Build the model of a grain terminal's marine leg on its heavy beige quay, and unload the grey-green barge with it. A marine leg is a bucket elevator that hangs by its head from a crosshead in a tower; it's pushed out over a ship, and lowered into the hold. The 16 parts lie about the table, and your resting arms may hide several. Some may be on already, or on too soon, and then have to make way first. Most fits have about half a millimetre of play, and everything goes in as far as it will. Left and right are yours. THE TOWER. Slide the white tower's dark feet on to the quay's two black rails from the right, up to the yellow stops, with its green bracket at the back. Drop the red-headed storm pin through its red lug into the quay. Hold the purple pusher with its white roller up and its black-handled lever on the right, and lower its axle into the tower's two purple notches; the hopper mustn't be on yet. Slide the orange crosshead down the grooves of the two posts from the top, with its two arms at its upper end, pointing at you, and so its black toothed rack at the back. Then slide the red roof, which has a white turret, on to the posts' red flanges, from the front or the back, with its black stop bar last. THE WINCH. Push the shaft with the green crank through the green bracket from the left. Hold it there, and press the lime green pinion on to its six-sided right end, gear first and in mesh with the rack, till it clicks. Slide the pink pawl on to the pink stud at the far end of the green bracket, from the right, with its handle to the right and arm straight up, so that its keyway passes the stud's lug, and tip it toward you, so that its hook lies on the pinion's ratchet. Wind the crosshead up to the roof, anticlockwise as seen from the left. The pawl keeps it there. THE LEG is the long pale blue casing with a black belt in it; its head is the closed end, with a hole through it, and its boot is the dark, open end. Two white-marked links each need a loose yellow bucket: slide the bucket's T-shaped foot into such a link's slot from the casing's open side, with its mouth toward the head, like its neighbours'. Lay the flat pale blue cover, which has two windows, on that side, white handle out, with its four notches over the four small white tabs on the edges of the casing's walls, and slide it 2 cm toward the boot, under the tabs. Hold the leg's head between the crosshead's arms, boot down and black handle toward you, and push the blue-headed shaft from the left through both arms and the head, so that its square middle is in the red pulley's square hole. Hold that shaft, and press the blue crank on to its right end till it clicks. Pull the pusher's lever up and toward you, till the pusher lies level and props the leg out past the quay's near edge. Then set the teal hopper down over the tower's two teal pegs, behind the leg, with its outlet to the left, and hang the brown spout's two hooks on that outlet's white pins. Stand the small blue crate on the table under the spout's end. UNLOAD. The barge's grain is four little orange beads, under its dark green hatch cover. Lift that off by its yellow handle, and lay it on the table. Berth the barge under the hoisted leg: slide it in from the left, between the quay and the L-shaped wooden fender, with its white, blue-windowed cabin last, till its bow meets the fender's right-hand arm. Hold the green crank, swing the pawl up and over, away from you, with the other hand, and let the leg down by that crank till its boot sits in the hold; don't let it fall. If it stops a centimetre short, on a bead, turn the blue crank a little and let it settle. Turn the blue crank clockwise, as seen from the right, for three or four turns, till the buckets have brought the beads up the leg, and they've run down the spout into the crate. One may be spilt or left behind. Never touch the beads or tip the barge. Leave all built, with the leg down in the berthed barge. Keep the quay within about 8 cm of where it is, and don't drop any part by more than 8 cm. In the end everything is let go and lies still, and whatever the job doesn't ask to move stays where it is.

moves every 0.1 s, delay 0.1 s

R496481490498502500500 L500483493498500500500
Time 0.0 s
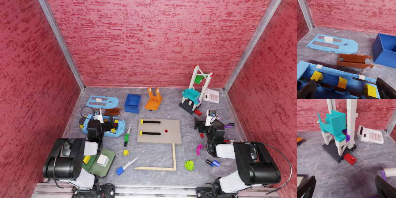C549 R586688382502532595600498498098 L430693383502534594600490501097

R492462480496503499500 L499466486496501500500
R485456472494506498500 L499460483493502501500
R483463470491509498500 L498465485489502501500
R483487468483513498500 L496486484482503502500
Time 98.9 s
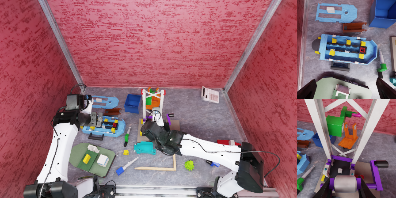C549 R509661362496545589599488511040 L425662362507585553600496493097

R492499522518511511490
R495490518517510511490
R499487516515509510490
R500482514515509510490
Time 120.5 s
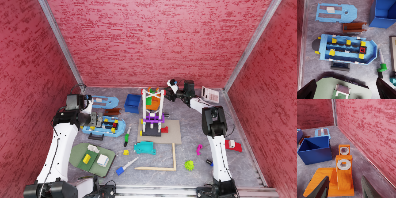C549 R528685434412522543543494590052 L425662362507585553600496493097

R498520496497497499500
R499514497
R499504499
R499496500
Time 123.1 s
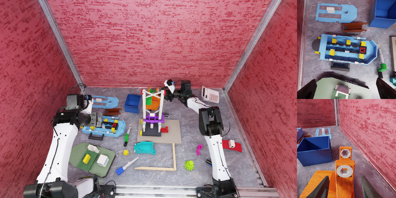C549 R523687435411522540539492592052 L425662362507585553600496493097

R490518505496502500500
R491515505497502500500
R491516504497501500500
R491517504496501500500
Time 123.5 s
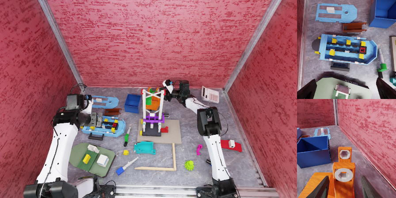C549 R521688437411522541540493591052 L425662362507585553600496493097

R492518503496501499500
R494519501496501499500
R495518500496501499500
R496517500496501500500
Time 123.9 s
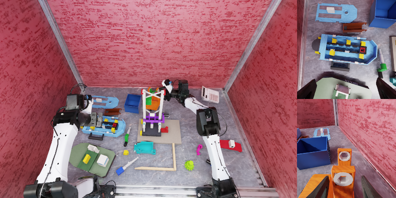C549 R520689437411522540540493591052 L425662362507585553600496493097

R496517500496501499500
R496517500496501500500
R497516500497501500460
R498511500498501500460
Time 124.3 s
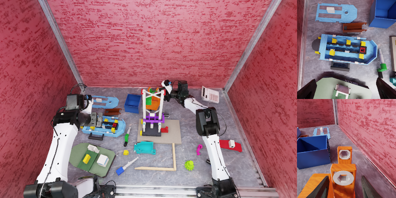C549 R519691437411523540540495591043 L425662362507585553600496493097

R499503501500501500467
R500503501500501500467
R500503501500500500467
R500503500
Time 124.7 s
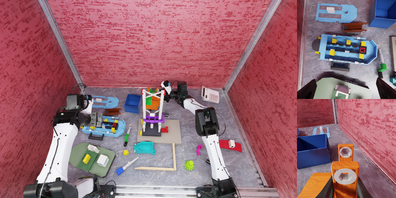C549 R519692438412523541541496591034 L425662362507585553600496493097

R500503500
R500503500
R500503500
R500502499
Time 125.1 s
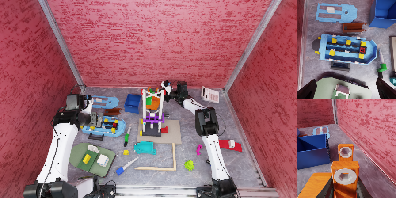C549 R519692438412523541541496591034 L425662362507585553600496493097

R501502499
R501503499
R501502499
R501502499
R501502499
R501502499
R501502499
R501502499
R500502499
R500502499
R500502499
R501502499
R500502499
R500502499
R500502499
R500502499
R500502499
R500502499
R500502499
R500502499
R500502499
R500487499
R500473498
R501457498
R502443497501500500490
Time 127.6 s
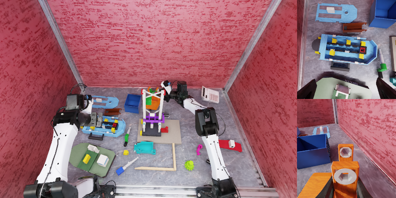C549 R518692438412524540540496591034 L425662362507585553600496493097

R508422493509498501490
R507423495510499502490
R505425498512499504490
R503428502513500505490
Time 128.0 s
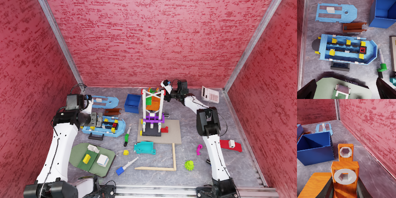C549 R519690435412530537539498592034 L425662362507585553600496493097

R508411498520497506490
R507411498520497506490
R506411499520498506490
R503415501518499507490
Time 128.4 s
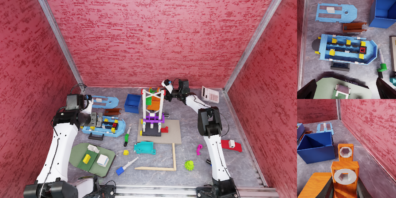C549 R521688434412531537537496593034 L425662362507585553600496493097

R500424500516499507490
R506409495521496506490
R506411495521496506490
R506413497521497506490
